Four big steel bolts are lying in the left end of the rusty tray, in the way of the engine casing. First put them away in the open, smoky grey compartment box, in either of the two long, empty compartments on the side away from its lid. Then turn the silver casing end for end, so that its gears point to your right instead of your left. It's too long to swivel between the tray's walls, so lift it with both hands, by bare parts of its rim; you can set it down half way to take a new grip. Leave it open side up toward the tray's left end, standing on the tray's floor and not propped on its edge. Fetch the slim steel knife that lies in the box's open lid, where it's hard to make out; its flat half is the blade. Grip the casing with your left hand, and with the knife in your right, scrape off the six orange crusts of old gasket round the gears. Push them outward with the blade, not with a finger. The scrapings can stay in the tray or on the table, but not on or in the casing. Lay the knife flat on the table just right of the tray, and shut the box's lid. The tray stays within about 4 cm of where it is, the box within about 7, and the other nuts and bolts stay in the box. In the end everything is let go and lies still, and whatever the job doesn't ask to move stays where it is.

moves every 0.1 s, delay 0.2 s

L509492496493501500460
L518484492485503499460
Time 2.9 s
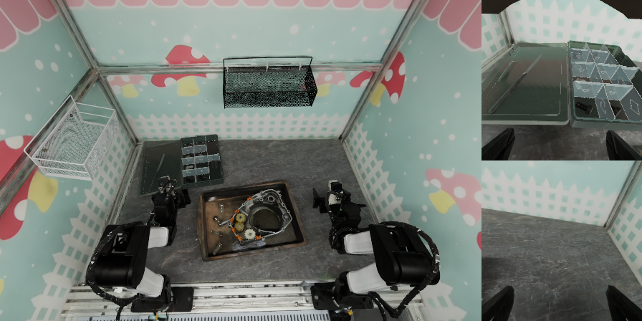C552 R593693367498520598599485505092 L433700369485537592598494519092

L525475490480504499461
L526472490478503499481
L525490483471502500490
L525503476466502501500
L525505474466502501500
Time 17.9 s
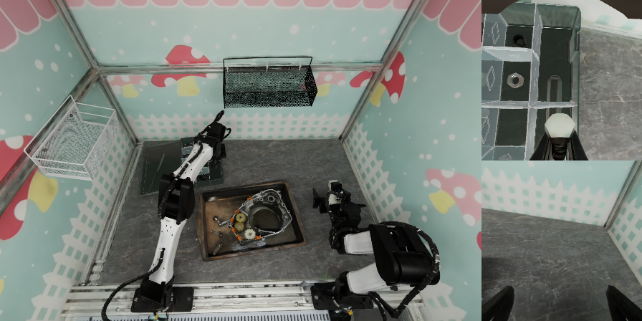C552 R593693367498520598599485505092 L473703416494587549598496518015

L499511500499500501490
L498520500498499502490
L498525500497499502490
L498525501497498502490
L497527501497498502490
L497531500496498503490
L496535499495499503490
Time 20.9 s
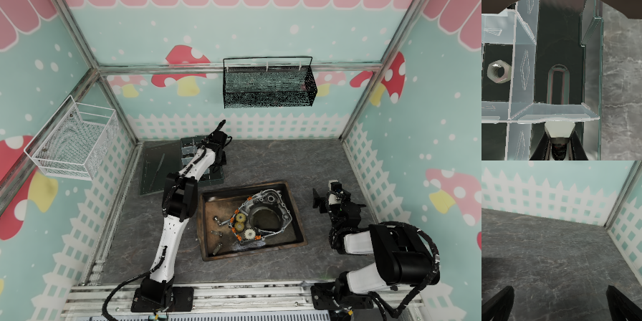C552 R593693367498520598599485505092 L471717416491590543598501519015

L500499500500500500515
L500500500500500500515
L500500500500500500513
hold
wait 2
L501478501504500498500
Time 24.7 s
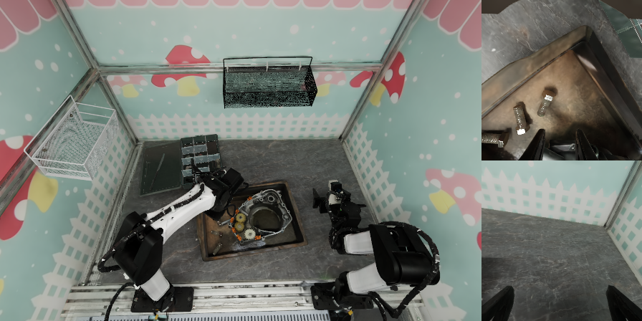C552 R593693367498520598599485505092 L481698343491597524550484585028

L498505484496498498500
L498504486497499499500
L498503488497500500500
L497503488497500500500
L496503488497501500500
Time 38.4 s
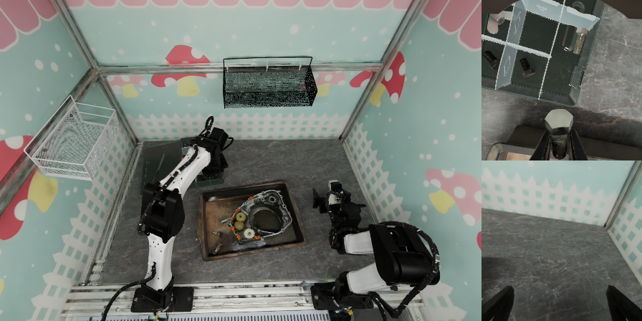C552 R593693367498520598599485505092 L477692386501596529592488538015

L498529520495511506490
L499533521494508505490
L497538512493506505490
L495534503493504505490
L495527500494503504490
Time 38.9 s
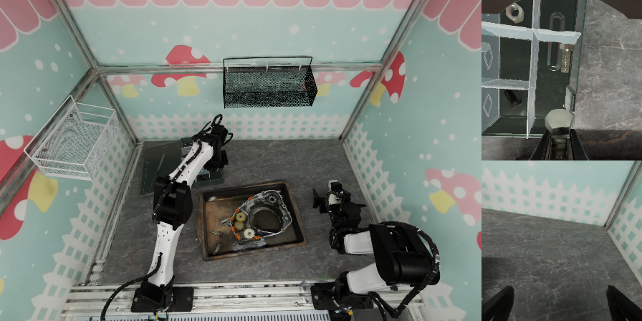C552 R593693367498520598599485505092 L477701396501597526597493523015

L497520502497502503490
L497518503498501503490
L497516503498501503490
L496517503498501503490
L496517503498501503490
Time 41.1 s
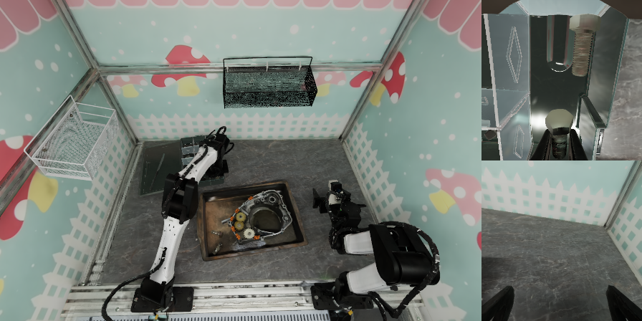C552 R593694367498520598599485505092 L475717395496599515598501521014

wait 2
L500501499499500500515
L500500499499500500515
L500501498499500500513
L500502497
L501503496
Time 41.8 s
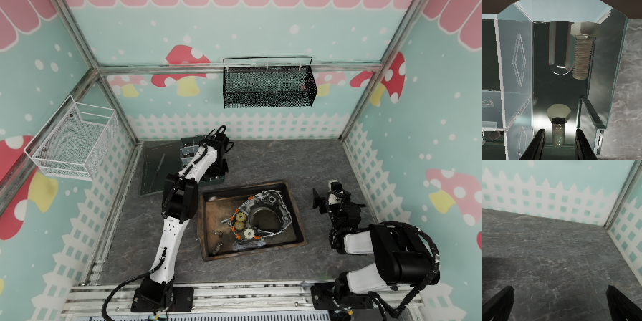C552 R593694367498520598599485505092 L475716396496599516598501521028

L501503496
L501480498503500498500
L502457501508500496500
L502442494511498495500
L503427489514495494500
L504433481511488495500
L505449478506482496500
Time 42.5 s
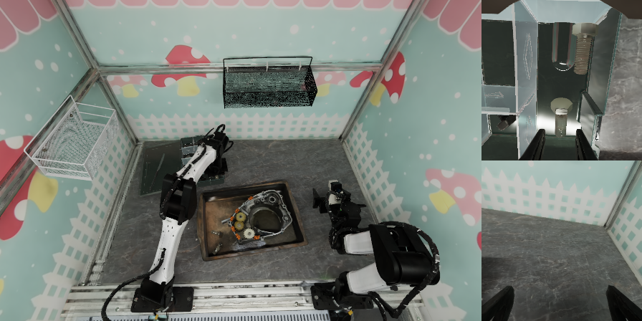C552 R593694367498520598599485505092 L475711394497598517598500521028

L505472468499477498500
L501488457493475500500
L497491451491473500500
L496485451493472500500
L496480452494471500500
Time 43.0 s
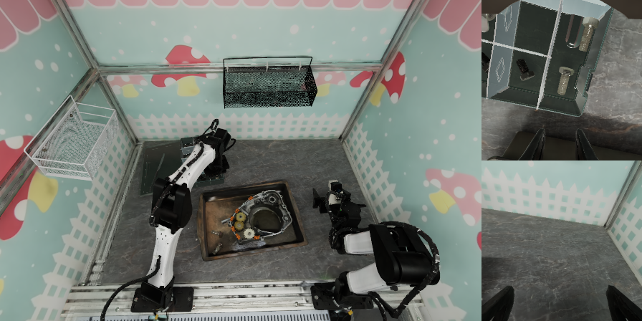C552 R593694367498520598599485505092 L477700384495598517591497541028

L497480451495471500500
L497483450494471501500
L496486448492471501500
L497487448492472501500
L497487447492471500500
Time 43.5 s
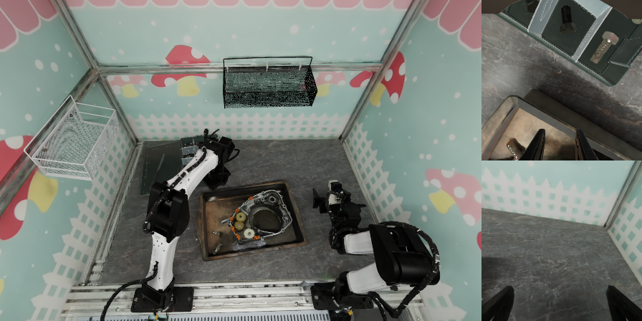C552 R593694367498520598599485505092 L477698368491599506574503567028

L498487445491471499500
L499487445491471499500
L499488445490471499500
L499489447490473499500
L499490457492479499500
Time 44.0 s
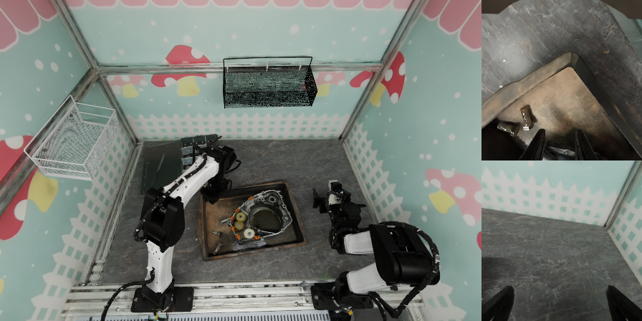C552 R593694367498520598599485505092 L477696351490599493549511587028

L499492462492480500500
L499494465492481500500
L499496465492481500500
L499498469492483500500
L499499475493486500500
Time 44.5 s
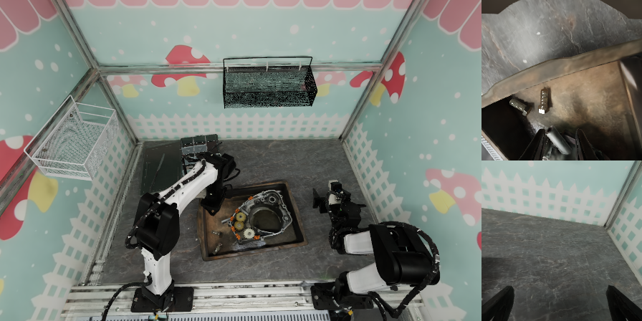C552 R593694367498520598599485505092 L478696340494598483527518595028

L499500479494488500500
L499501481495490499500
L499501483495490499500
L500501485496491499500
L500500486497491499500
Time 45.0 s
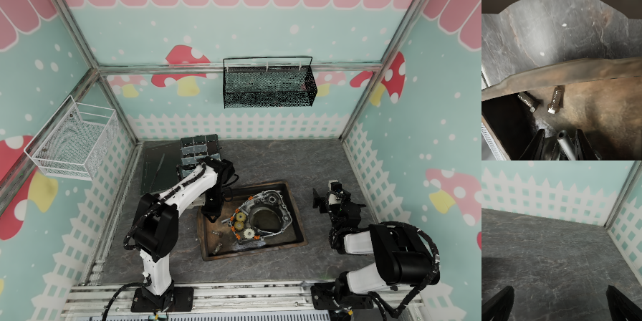C552 R593694367498520598599485505092 L478699334495597476513524596028

L500498487497493499500
L499495489498495499500
L499493491499496499500
L498493490499497499500
L498493490498498499500
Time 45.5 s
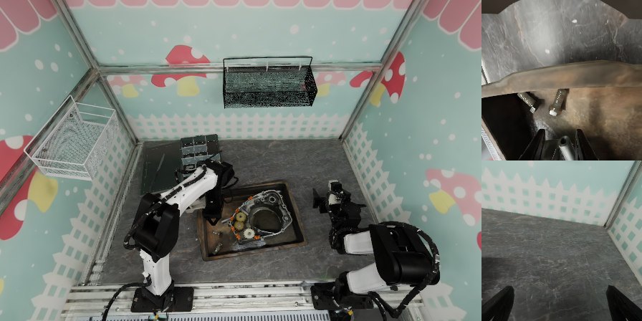C552 R593694367498520598599485505092 L478701333497597474507526596028

L498493490
L498494491
L498496492
L498498493
L498499496
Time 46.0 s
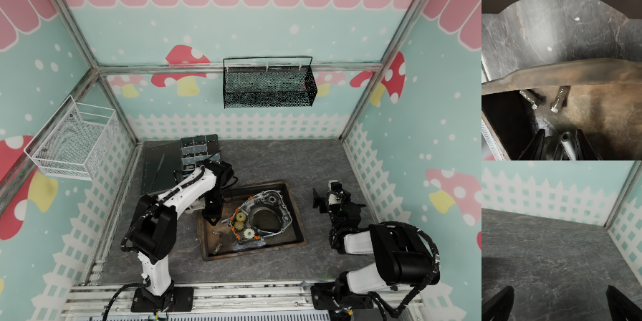C552 R593694367498520598599485505092 L478699331499597475506525597028

L499500498
hold
hold
hold
hold
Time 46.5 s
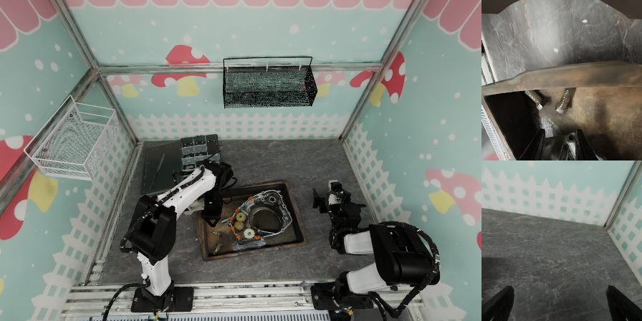C552 R593694367498520598599485505092 L478699330499596473505527596028

L499515497502499497505
L499528495504499494505
L501529497505499493500
L506527506508499492500
L509524513510499491500
L508523511509500492500
L507519511508500493500
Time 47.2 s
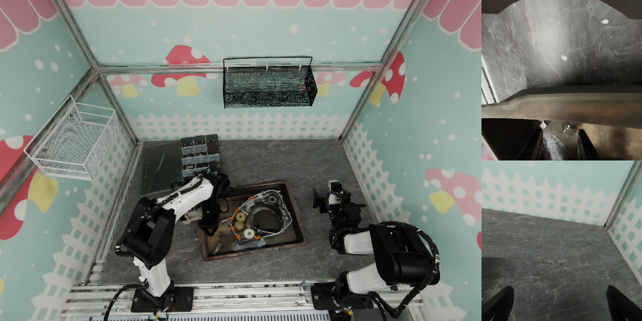C552 R593694367498520598599485505092 L476708325501596472505528596033

L507515512507500494500
L507513512506500495500
L506511512505500496500
L504511510504500497500
L503512509503500498500
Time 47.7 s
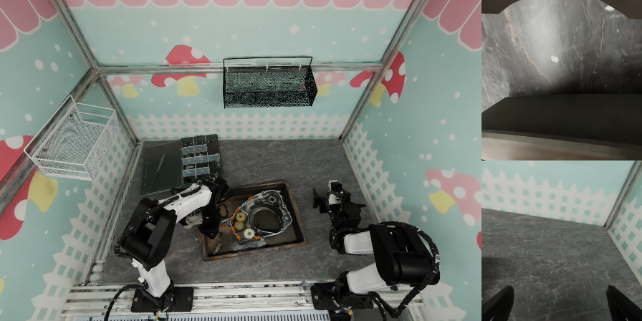C552 R593694367498520598599485505092 L477715325506597476506524597033

L502514507503501498500
L501513506
L500512506
L499509506
L499509505
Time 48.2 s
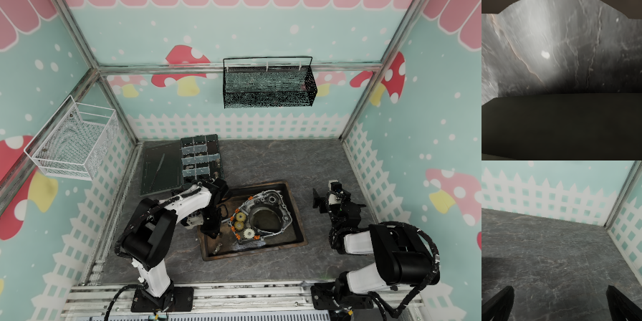C552 R593694367498520598599485505092 L478717326509597478506522597033

L498508505
L498508505
L498508504
L498507504
L498507504
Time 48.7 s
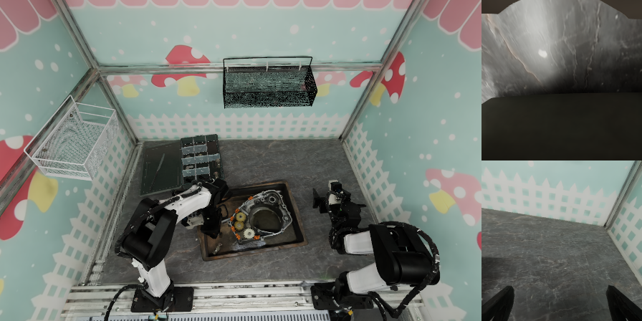C552 R593694367498520598599485505092 L479717326510597478506521598033

L498507504
L498507504
L498507504
L498507504
L498507504
L498507504
L498507504
L498507504503501505495
L498508503505501507495
L498507503504501507500
L497507503504501506500
L498506502503502504500
L498506502503502504500
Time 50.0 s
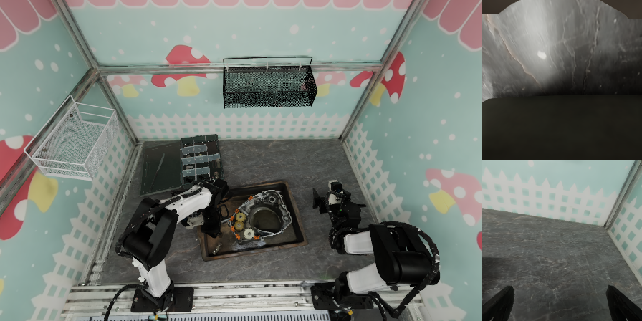C552 R593694367498520598599485505092 L478718327508598480504520598028

L498506502503502504500
L498506502503502504500
L498506502503502503500
L499506502502502503500
L498506502502503503500
L499506502502503503500
L499506502502503503500
L499506502503503503500
L499506502503503503500
L498497504502501502506
L498488506502499501506
L498491505
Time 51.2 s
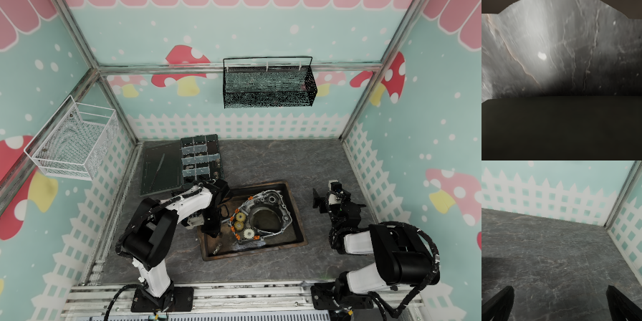C552 R593694367498520598599485505092 L478718327507598480503520598029

L499494502
L499497501
L499500501
L499503501
L499506501
L499507501
L498505500
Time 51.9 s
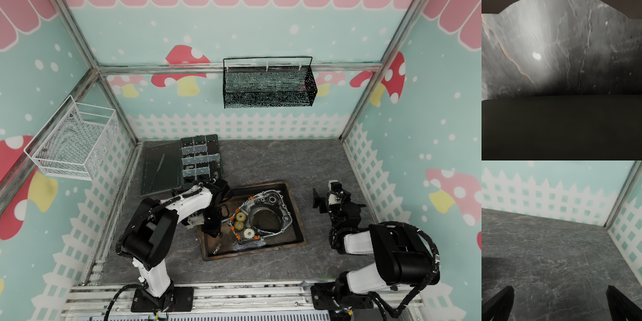C552 R593694367498520598599485505092 L478718328507598482503518598033

L497504498
L496502498
L496502497
L496502497
L496502497
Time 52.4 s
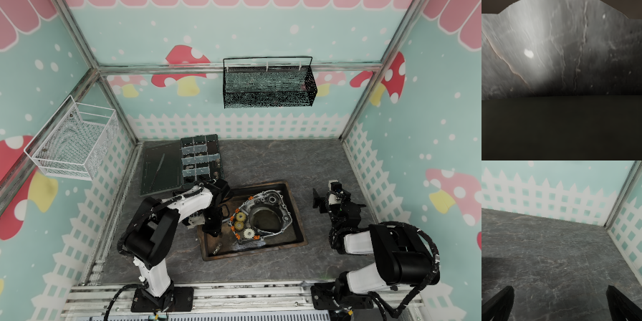C552 R593694367498520598599485505092 L479719329508598483503517598033

L496502497
L496501497
L496501497
L496501497
L496501497
L496501497
L496501497
L496501497499500502466
L496501497499500502466
L497501502502501501484
L497501503502501501486
L497501503502501501486
L498501503502501501486
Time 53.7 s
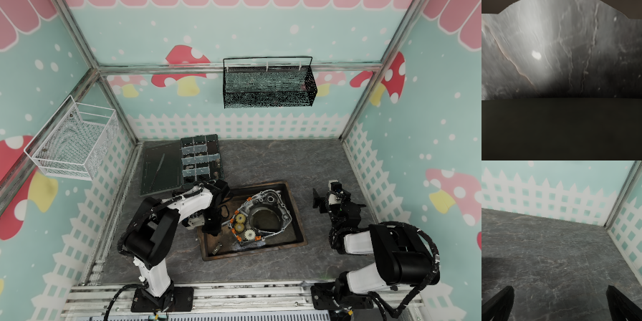C552 R593694367498520598599485505092 L478719327508598481502519598015

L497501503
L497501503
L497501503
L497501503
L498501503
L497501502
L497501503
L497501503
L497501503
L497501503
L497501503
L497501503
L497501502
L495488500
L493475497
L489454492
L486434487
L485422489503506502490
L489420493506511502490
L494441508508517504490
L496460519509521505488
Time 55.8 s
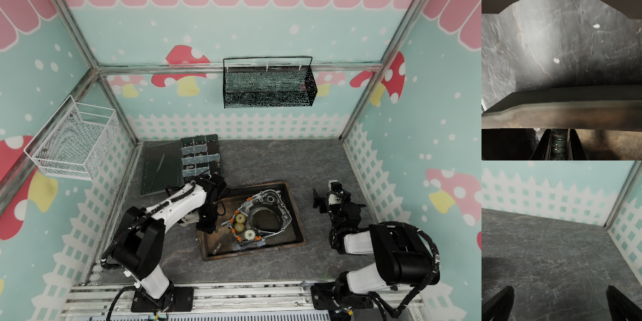C552 R593694367498520598599485505092 L474705326504599484504516599014

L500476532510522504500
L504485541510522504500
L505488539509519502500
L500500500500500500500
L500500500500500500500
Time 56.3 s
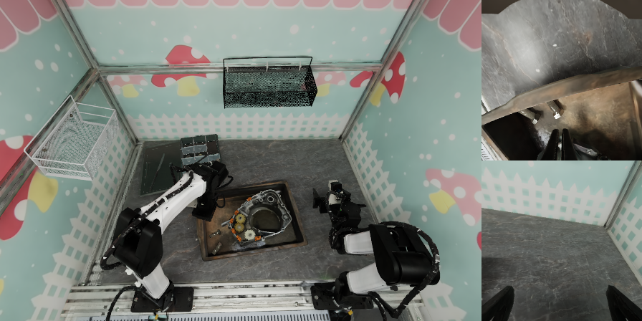C552 R593694367498520598599485505092 L472695337491599494528509596000

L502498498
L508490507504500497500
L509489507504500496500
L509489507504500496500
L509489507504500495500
